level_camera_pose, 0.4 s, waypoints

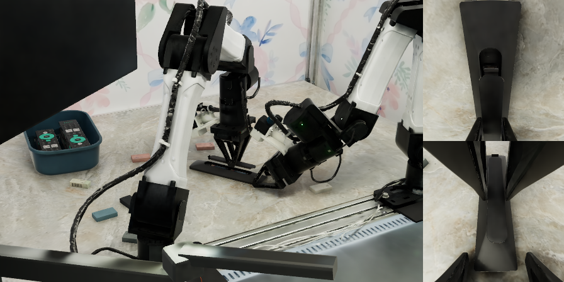R 123 622 1229, -68 62 38, 47 -1 88, 60. L 58 597 1264, 4 100 -4, 47 2 88, 16. Camera 639, 1 40 92, 100 -1 0
R531656557432562538547499588060 L515649566504600496547502588016

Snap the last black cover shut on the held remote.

R530656557431562537547499588061 L513649567505600500547498588010
